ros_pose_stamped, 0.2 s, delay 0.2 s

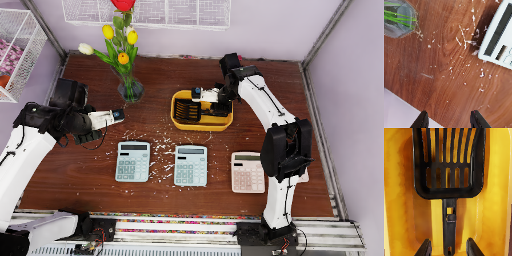R 433 -119 102, 13 34 -93, 99 -3 13, 38. L 293 263 189, 39 0 -92, -88 -30 -37, 45. Camera -19 -35 840, 44 -1 -90, 2 -100 2
right_pose: {position: {x: 0.4328, y: -0.1186, z: 0.1021}, orientation: {x: -0.695, y: -0.694, z: -0.172, w: 0.075}}
right_gripper: {position: 0.0378}
left_pose: {position: {x: 0.2931, y: 0.2635, z: 0.1890}, orientation: {x: -0.790, y: 0.579, z: -0.160, w: 0.118}}
left_gripper: {position: 0.0450}

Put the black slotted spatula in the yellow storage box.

right_pose: {position: {x: 0.3949, y: -0.1340, z: 0.1357}, orientation: {x: -0.695, y: -0.695, z: -0.169, w: 0.077}}
right_gripper: {position: 0.0388}
left_pose: {position: {x: 0.2933, y: 0.2634, z: 0.1890}, orientation: {x: -0.790, y: 0.579, z: -0.161, w: 0.118}}
left_gripper: {position: 0.0464}
